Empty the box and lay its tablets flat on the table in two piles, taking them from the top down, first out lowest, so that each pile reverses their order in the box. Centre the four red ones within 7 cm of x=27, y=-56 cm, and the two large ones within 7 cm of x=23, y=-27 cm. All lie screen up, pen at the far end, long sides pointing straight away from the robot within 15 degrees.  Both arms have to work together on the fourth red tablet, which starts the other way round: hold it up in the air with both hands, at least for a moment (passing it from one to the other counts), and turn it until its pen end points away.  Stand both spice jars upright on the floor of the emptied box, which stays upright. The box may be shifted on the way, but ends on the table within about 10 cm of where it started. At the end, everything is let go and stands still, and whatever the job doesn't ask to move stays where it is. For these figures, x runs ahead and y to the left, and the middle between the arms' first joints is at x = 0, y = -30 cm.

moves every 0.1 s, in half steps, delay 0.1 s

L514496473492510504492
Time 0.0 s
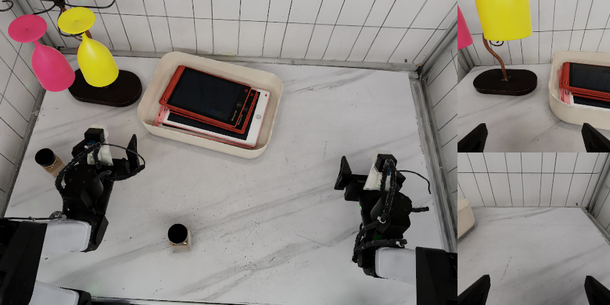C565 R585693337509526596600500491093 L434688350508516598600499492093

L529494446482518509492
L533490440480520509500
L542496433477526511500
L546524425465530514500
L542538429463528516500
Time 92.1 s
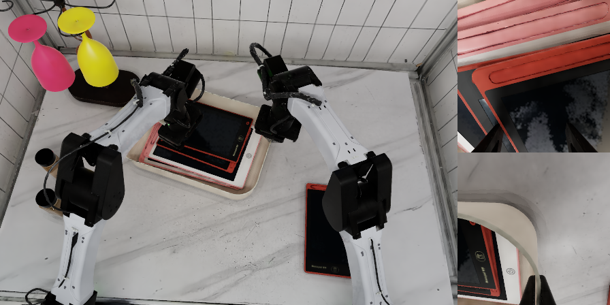C565 R530702355493600501594507466003 L475710362508599513548484586060

R495508482492496502498 L513502557521494491500
R495508482492496502498 L515502557521496491500
R495508482492496502498 L515502557521498491500
R495508482492496502498 L515502557521498491500
R495508482492496502498 L515502557522498493500
R495508482492496502498 L515502557522498493500
R493508478490492503498 L518492563525498490500
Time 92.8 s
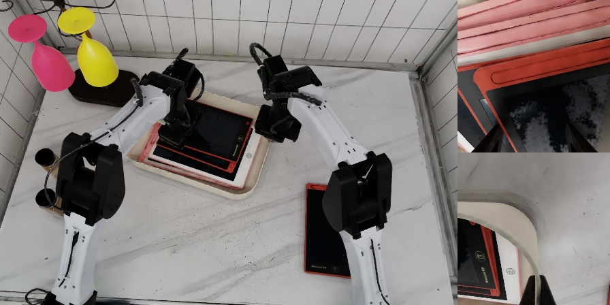C565 R530702355493600501594507466003 L475710362509599513547484587060

R492508474488490503498 L520480569531498488500
R492508474488490503498 L522468573535498488500
R492508474488490503498 L525458577539500488500
R492508474488490503498 L523448581541500488500
R492508474488490503498 L523438585545500487500
R492508474488490503498 L519426589550500491500
R492508474488490503498 L515414593554500495500
R492508474488492503498 L516404595562500500500
R492508474488492503498 L516396595566500504500
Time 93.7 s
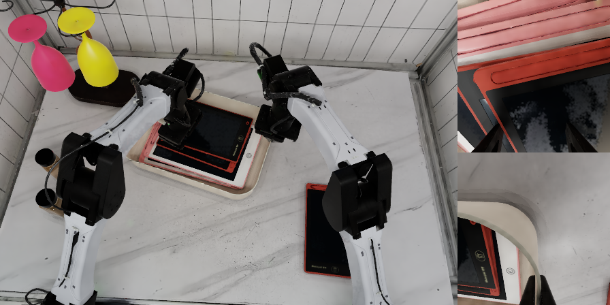C565 R530702355493600501594507467003 L475710363507599514547484587060

R492508472488492503498 L514390597570500506500
R492508472488492503498 L512396597566500502500
R492510472488492503498 L514402595566498504500
R492508472488492503498 L515406593566498506500
R492510472488492503498 L515408591568496506500
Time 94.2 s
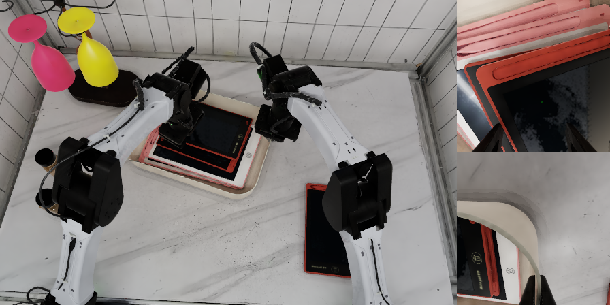C565 R530702355493600501594507468003 L475705363499597524551480584060

R492510472488492503498 L515408589571494512500
R492510472488492503498 L515410585571492516500
R492510472488492503498 L513414585565492510500
R492510472488494503498 L513418585558492501500
R492510472488494503498 L515418585554494493500
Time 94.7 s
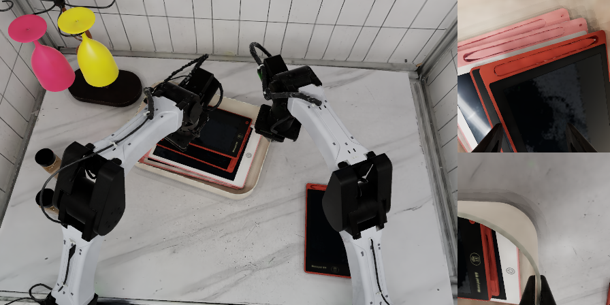C565 R530702355492600501594507468003 L475704362487593535556478580060

R492510472488494503498 L517418585551494489500
R492510472488494503498 L517418585551494489500
R492510472488494503498 L517418585551494489500
R492510472488494503498 L517418583551494489500
R492510472488494503498 L517418583549494489500
R492510472488494503498 L517418583549496489500
R492510472488494503498 L517418585549496489500
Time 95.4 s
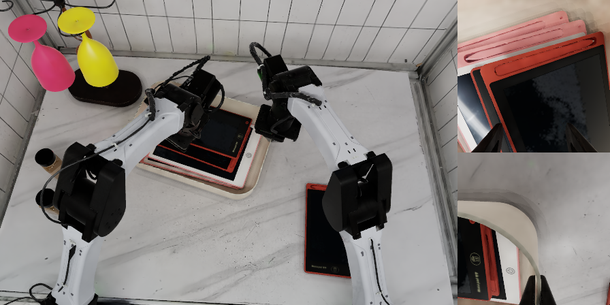C565 R530702355492600501594507468003 L475704362487593535555477580060

R492510472488494503498 L519418579556494499500
R492510472488494503498 L520416575560492506500
R492510472488494503498 L516418571565488514500
R494510472488494503498 L514420567565484518500
R494510472488494503498 L514424563565484518500
R492508472488494503498 L514428561563482518500
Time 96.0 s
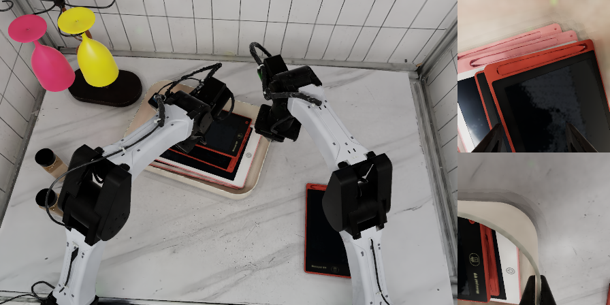C565 R530702355492600501594508468003 L475702362473585546558476578060

R492510472488494503498 L517438559561482516500
R494510472488494503498 L521446557559482515500
R494510472488494503498 L523454555558478499500
R494510472488494503498 L527458555559476485500
R492510472488494503498 L527460555553482477500
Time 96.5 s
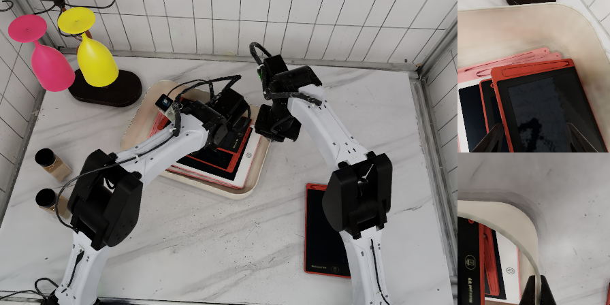C565 R530702355492600501595508468003 L476699363458571557555470578060

R492510472488494503498 L529462554547486477500
R494510472488494503498 L529456556543492477500
R494510472488494503498 L531450556541494480500
R492510472488494503498 L531450556539494480500
R494510472488494503498 L531450556539494480500
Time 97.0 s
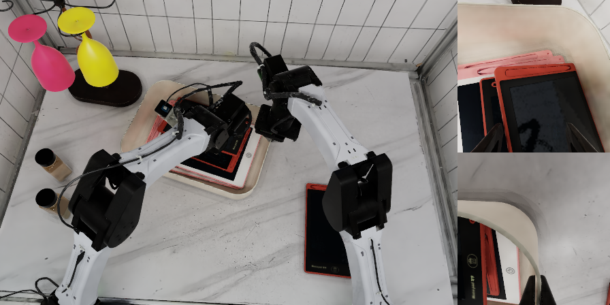C565 R530702355492600501595508468003 L475701363457570558553468578060

R492510472488494503498 L531448556539494480500
R492510472488494503498 L531450556539496482500
R494510472488494503498 L531446554547490475500
R492510472488494503498 L531444554554486469500
R492510472488494503498 L533440552560482460500
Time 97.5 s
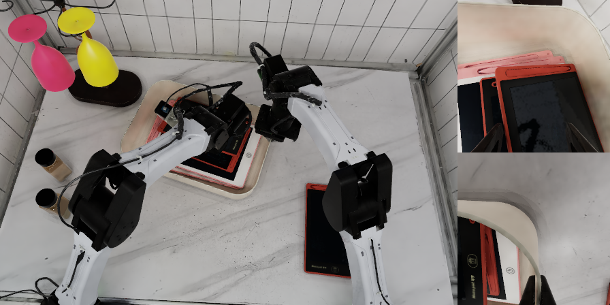C565 R530702355492600501595508468003 L475702362457569558551466579060

R492510472488494503498 L537428554564482456500
R494510472488494503498 L539414554565482452500
R492510472488494503498 L541408554567484448500
R494510474488496503498 L541404554569484446500
R495510478490500501498 L543400556569484446500
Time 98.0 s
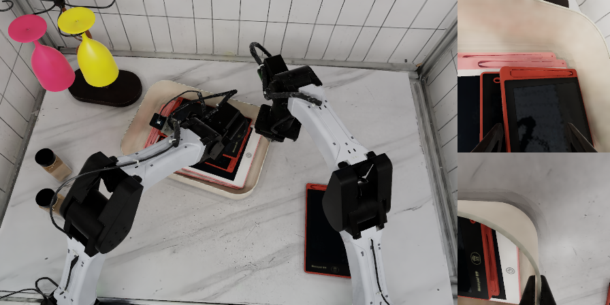C565 R530702355492600501595508469003 L474703362460565564539449576060

R497510482490502501498 L543398556569488444500
R497510484492504500498 L545396557569492444500
R497510488494506500498 L541396554567496448500
R499510490494508500498 L533400546561500454500
R502510500498512500498 L512430527542500471500
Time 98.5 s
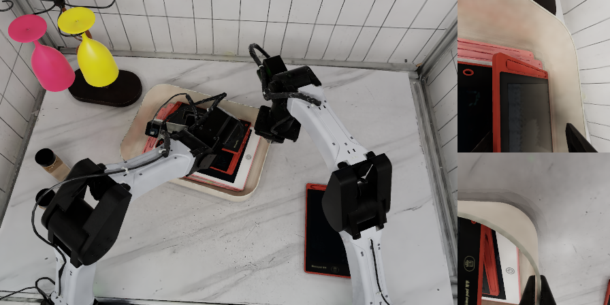C565 R528702352492600498596507474003 L477696366471554579521423560061

R509510510500520500498 L499456518525500487500
R517508521504526500499 L495472516516500493500
R521508525504530500499 L493476512512500497500
R521510525504530500499 L489482513510500499500
R522508527504532500499 L485484513508500502500
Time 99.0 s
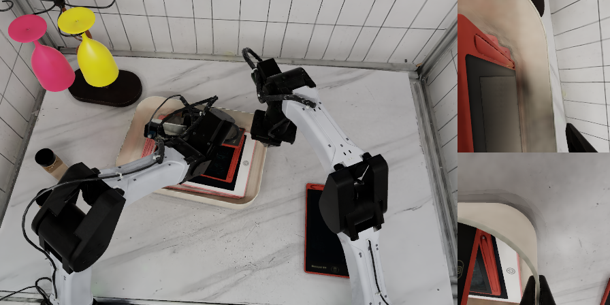C565 R528702351493600497597506476003 L477696366473551582518419556061

R522508527504532500499 L485486511508500502500
R522508527506532500499 L487484511508500502500
R520508527504530500499 L490482509506500502500
R515508523504528500499 L490482509506500502500
R513508523504526500499 L490482507
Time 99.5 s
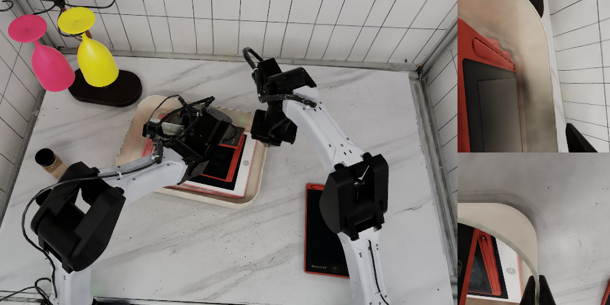C565 R528702351492600497596506474003 L476696367473550582519419555061

R511508519504524500499 L492482506
R505508516504518500499 L494484504
R499508512504512500499 L496482502
R495508510504508500499 L498484500
R494508508 L498486500
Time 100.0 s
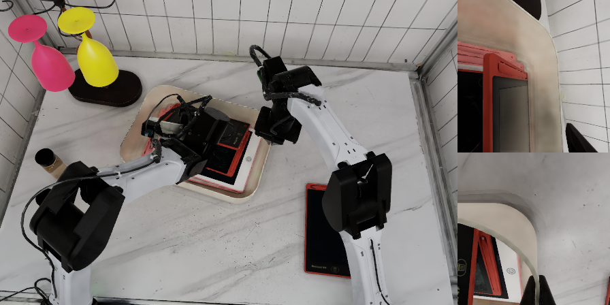C565 R530702353492600498593506465003 L476695368473549583520418554061

R496508508 L498490500
R498508506 L498494500
R500508504
R500508500
R502506500
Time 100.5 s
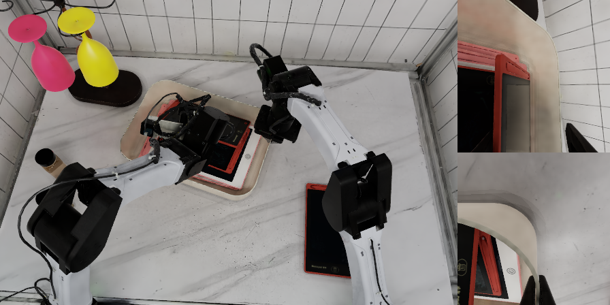C565 R530702354492600500593508463003 L475694368473548584519418553061

R502506498
R502504498
R502504498
R502504498 L498508494500498500460
R502504498 L495516490500498500460
R502504498 L495522484500500498460
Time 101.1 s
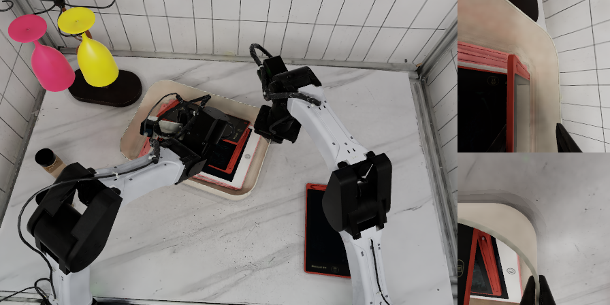C565 R530703354491600500593508463003 L474695367472548583520418554014

R502504498 L497522484500500498478
R502504498 L501520486502500496493
R504502498 L499524484
L499522488
L501518490
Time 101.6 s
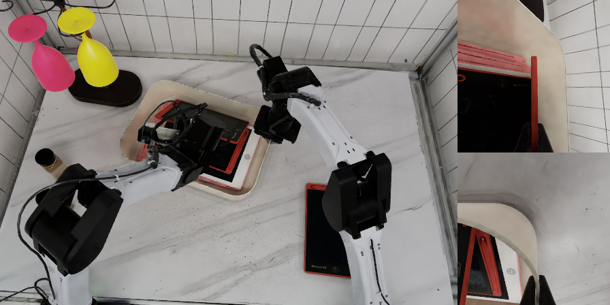C565 R530703354491600499593508463003 L473697365472546584518417552005

L503488490504500498496
L501458488514500493496
L492418470525504490496
L490382459535506486496
L492376436539516482496
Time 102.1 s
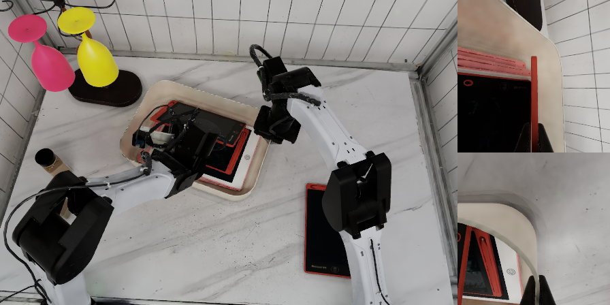C565 R530703354491600499593508463003 L469691360474542587518414547005

L502380424539526480496
L519422419529536484496
L542454423521542487496
L553476441515540487496
L565484442511546489496
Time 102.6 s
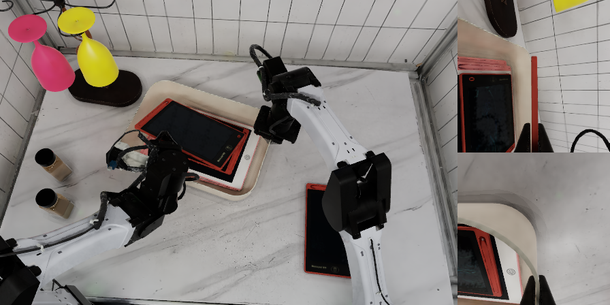C565 R530703354491600499593508463003 L468677341493529596519406529005

L573482442511552487496
L564478458509542487496
L574478466507546488496
L584480469505550490496
L596486460504558492496
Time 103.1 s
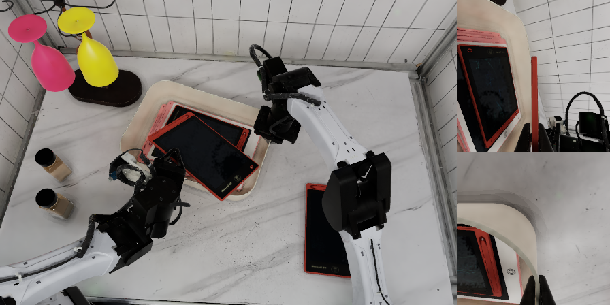C565 R530703354491600499593508463003 L477677332517527595523405523005

L602486456504564492496
L603484454503566490496
L603482452503566490496
L605480448505568490496
L605478444505568488496
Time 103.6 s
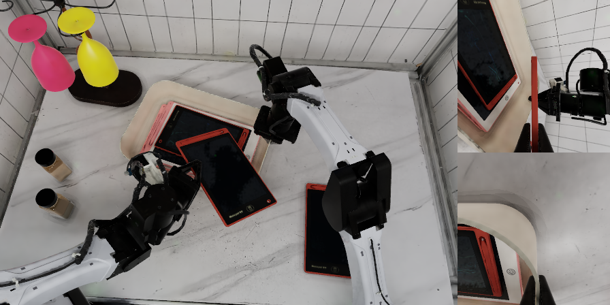C565 R530703354491600499593508463003 L490677325548529583529406516005

L605480444505568488496
L607482442503568490496
L613492449504562492496
L622492457504558492496
L622484465505550490496
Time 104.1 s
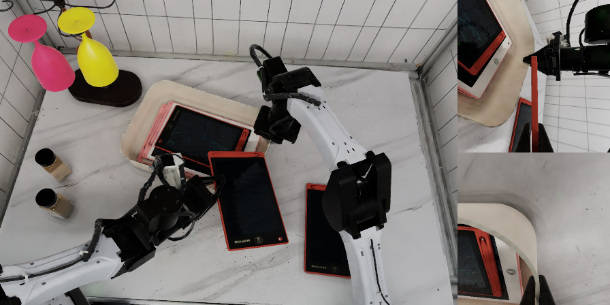C565 R530703354491600499593508463003 L503681318569532565534406509005

L619484475505540490496
L617486483507532490496
L618494491508526492496
L592492493506520492496
L590494495506518492496
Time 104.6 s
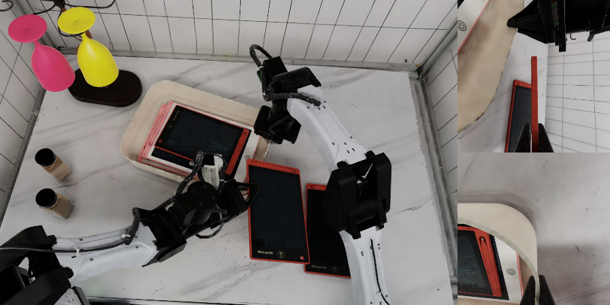C565 R530703354491600499593508463003 L522685316578534553538408504005

L594496497506516492496
L608504498506518494496
L588502495506516494496
L584504495504514494496
L590508497504514496496
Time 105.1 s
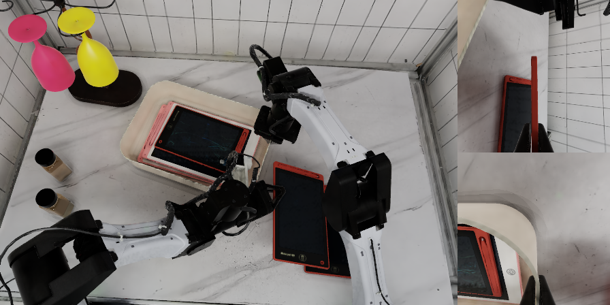C565 R530703354492600499593508463003 L536688317581535548539408500005

L606516496504514498496
L584518491502514498496
L572530494500512500496
L564534500500510500496
L570534502500510498496
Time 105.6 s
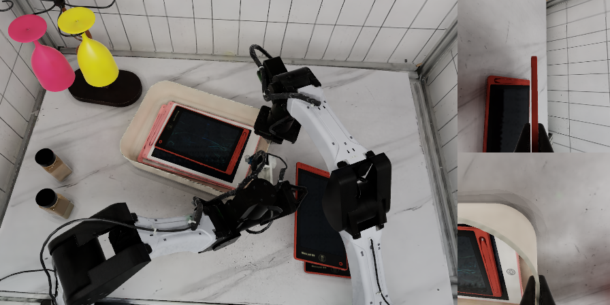C565 R530703354492600499593508463003 L548692318582535546541409498005

L560530497500510498496
L552528493500508496496
L544522495500508496496
L542520498500506494496
L538518496500508494496
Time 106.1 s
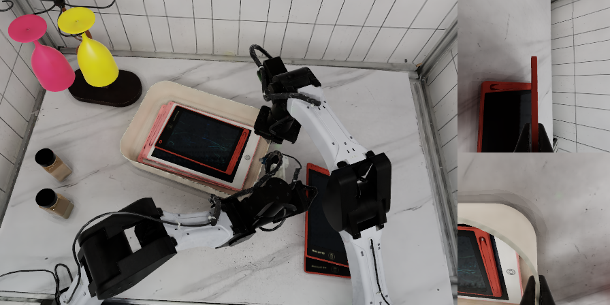C565 R530703354492600499593508463003 L554698320581537545542409498005

L538516496500508494496
L538514494500508492496
L538512494500508492496
L536514492500508492496
L533508490502508492496
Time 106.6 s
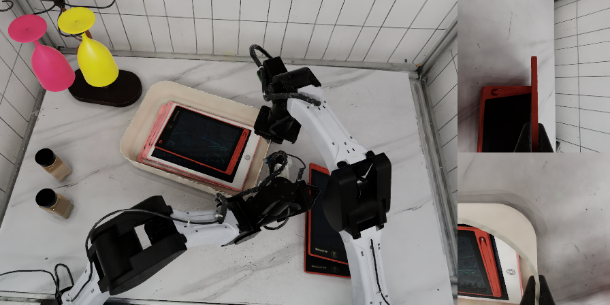C565 R530703354492600499593508463003 L556701321581538545543410498005

L529504490502508492496
L527504488500508492496
L527504488500508492496
L527504488500508492496
L525504489500508492496
L521502489500506494496
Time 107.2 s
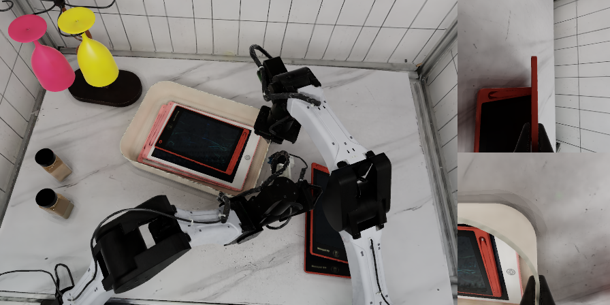C565 R530703354492600499593508463003 L558701321582536544541409497005

L513500489500506496496
L508498492
L504498496
hold
hold
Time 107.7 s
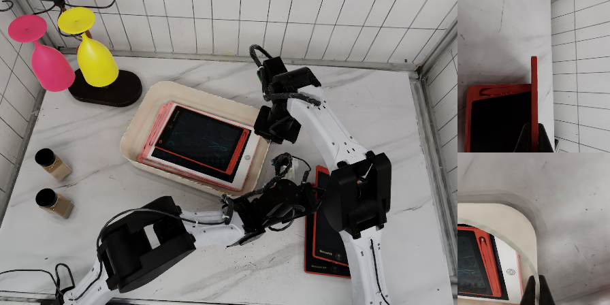C565 R530703354492600499593507463003 L560701319584535542540409496005

hold
hold
L496516500503498514524
L494532498504498530524
L488550495507498548517
L479572491507500560500
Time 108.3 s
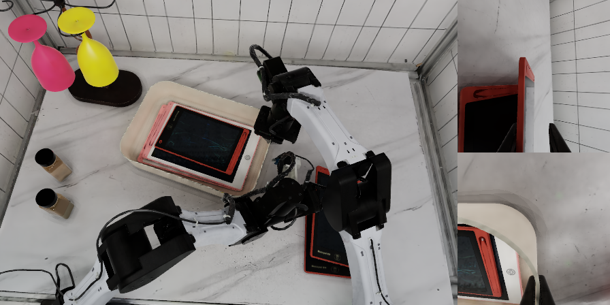C565 R530703354492600499593507463003 L562700319581539543546411494027

L450580493503498554500
L422580499501498546500
L403558492498494536500
L399524484500492526500
L414454461503484516500
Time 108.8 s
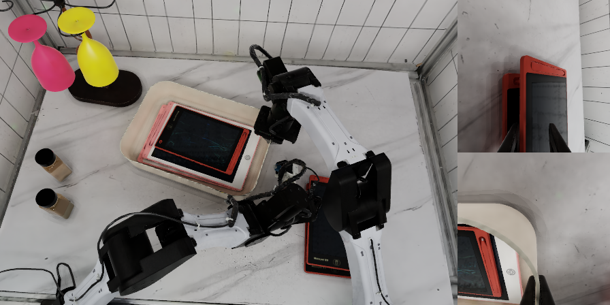C565 R530703354492600499593507463003 L553711316573555541562422494027

L428412438503478512500
L411404449499470514500
L386420465491466519500
L360462502486462527500
L353496525484462531500
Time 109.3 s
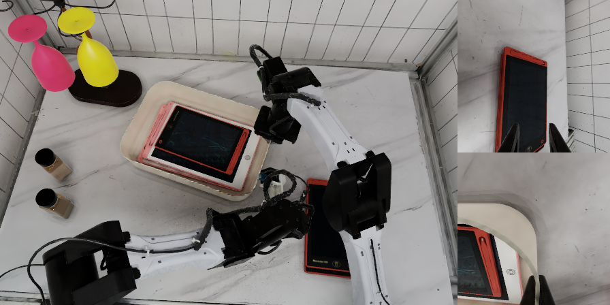C565 R530703354492600499593507463003 L541687307568553550561421502027

L357516528482466533500
L383528517486474531500
L387524513484476527500
L382522511483476525500
L369518516481474523500
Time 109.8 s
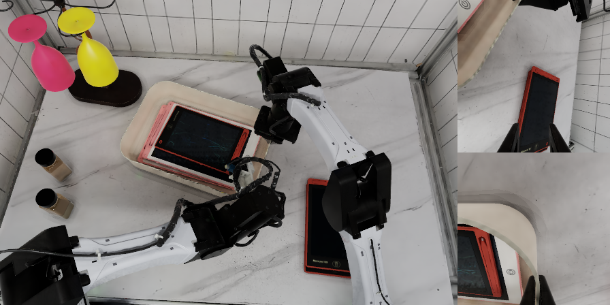C565 R530703354492600499593507463003 L525686312556562555565426517027

L390518510485478521500
L392522506483480519500
L388528505479480519500
L372532505475476519500
L392526502479480517500
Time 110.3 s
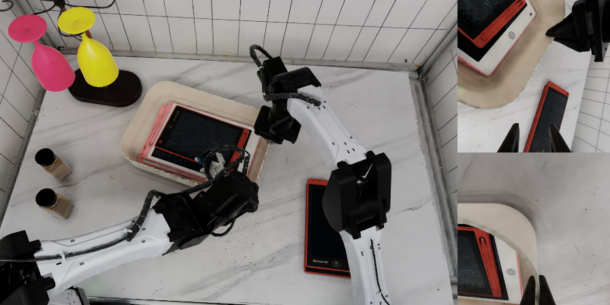C565 R530703354492600499593507463003 L511684317548568556564430530027

L396526496479482517500
L393530494477482517500
L380532495473478518500
L395528494477482517500
L397528488477482517500
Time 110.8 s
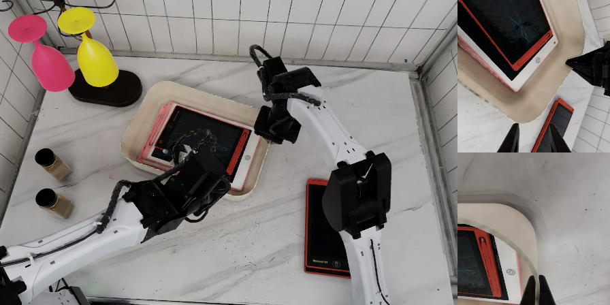C565 R530703354492600499593507463003 L495684322539573556560434544027

L393530486475482517500
L379530489473480516500
L397528486475482515500
L401530482475484515500
L399530480473486516500
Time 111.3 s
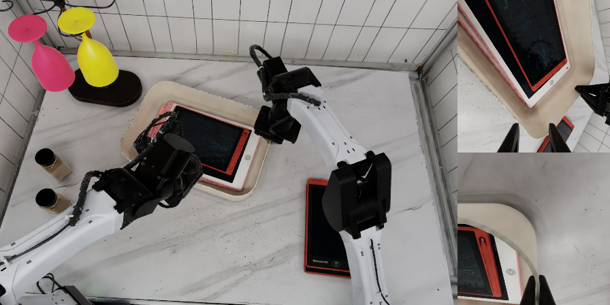C565 R530703354492600499593507463003 L481684326531579553555439557027

L385526485471482516500
L403520482477486515500
L419520493473490516500
L428520510471490516500
L427522524469488516500
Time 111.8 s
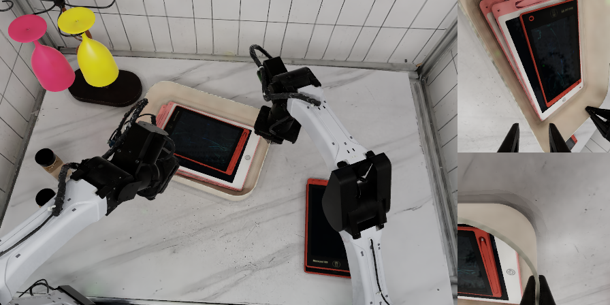C565 R530703354492600499593507463003 L468684331524583549549445568027

L450542529465492518500
L479552525461500518500
L498552532461504518500
L492542508467504516500
L488556495469502516500
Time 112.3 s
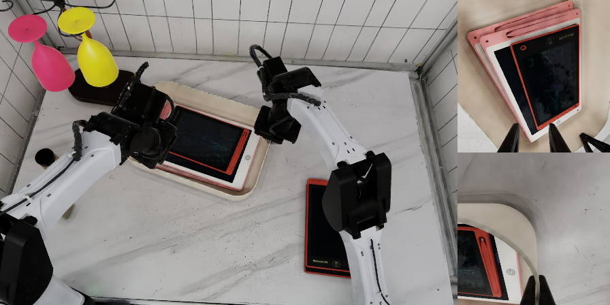C565 R530703354492600499593507463003 L468690347519590539549457576027

L481566487469502516500
L484576495469500516500
L479564487473500516500
L475554479477500513500
L475544475481500513500
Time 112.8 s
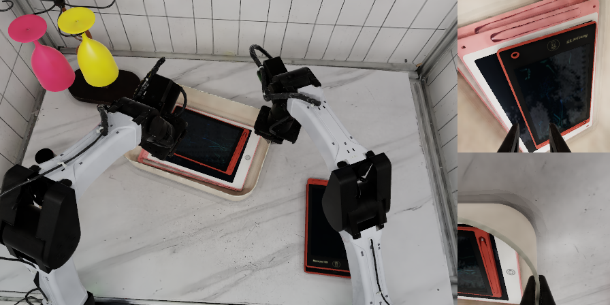C565 R530703354492600499593507463003 L470699352516594531551465579027

L475544477481500513500
L477546479481500511500
L477540479483500511500
L475534479485500511500
L475530479485500511500
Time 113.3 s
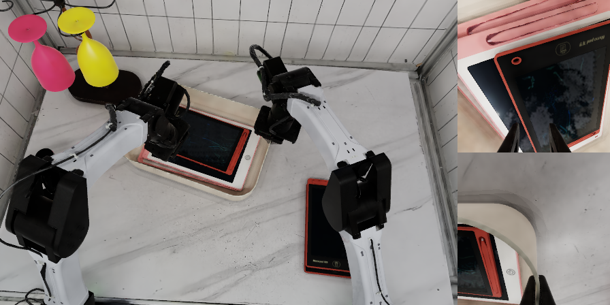C565 R530703354492600499593507463003 L471704353515595528551468580027

L475532479485500511500
L475534479483500511500
L473530476483500511500
L472524474485500511500
L472518470485500511500
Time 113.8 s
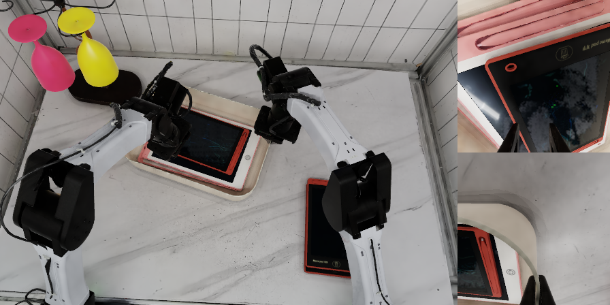C565 R530703354492600499593507463003 L471707354514595527551469580027

L472516470485500511500
L472516470485500511500
L472516470485500511500
L474516471486500509500
L478514473488500509500
L483512479490500507500
L489510483492500506500
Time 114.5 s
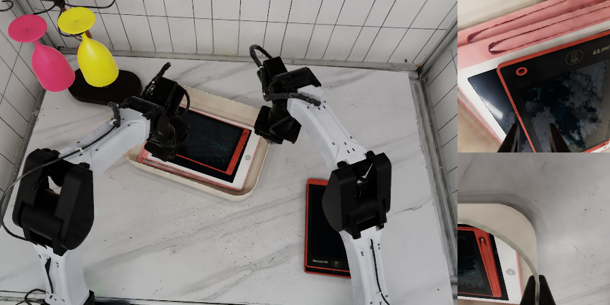C565 R530703354492600499593507463003 L469708352512596524552473581027

L493508488496500504500
L496506492
L498504496
hold
L502498504
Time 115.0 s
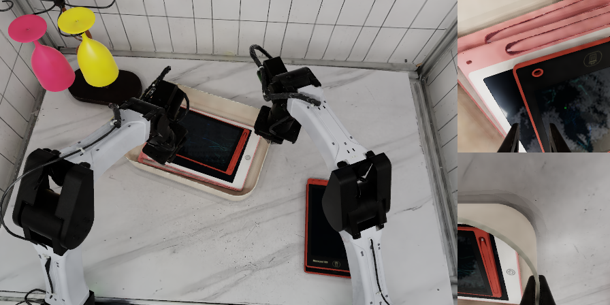C565 R530703354492600499593507463003 L467709350510597521553477582027

L504496504
L502498504
L502498504
L502498504
L502498502
hold
hold
L502496500
L502496500
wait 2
L500506496500500500491
L500514492500498500491
L500524494500498500495
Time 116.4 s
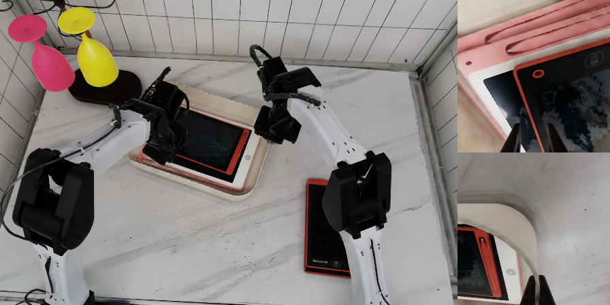C565 R530703354492600499593507463003 L467711349510597521553477582019

L500528500
L502524508
L503522512
L505522516
L507522522500498500500
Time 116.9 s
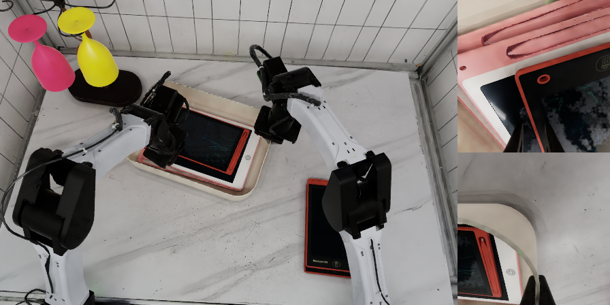C565 R530703354492600499593507463003 L468712351511597523552475581019

L512522529
L512522533500498500500
L512522533500498500500
L510522531500498500500
L507522522
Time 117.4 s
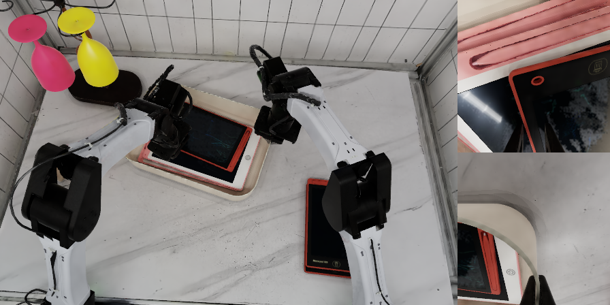C565 R530703354492600499593507463003 L470712356512596526552472581019

R498500498498496500499 L507522522
R496500494498494500499 L510522525500500500500
R494500494498492502499 L512520529502500498500
R492500492498492502499 L510520527
R489500491496490502499 L510520529
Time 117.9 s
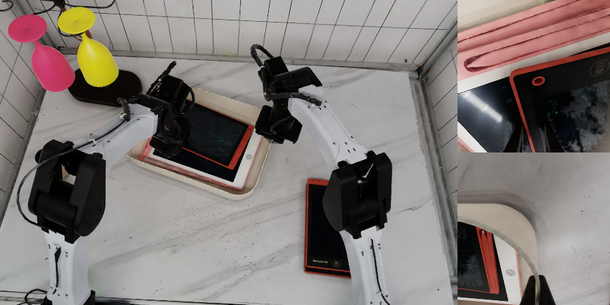C565 R531703354493600500592507462003 L471712358511596524552474581019

R487500487496488502499 L512520533506498498500
R487500485494486502499 L514520539508498498500
R485500483494486502499 L514520541508498498500
R485500483494486504499 L512520539508498498500
R483500483494484504499 L512520537510498497500
